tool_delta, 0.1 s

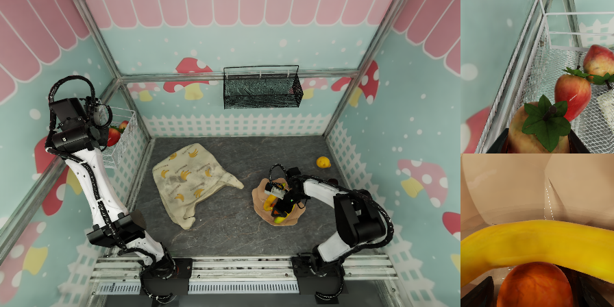R 213 868 370, -44 90 -5, 50 29 82, 76. L -488 466 477, -51 57 65, 85 47 25, 48. Camera 903, -1 77 63, 100 1 0

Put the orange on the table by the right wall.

R504500504501502502495 L483510529487489505495
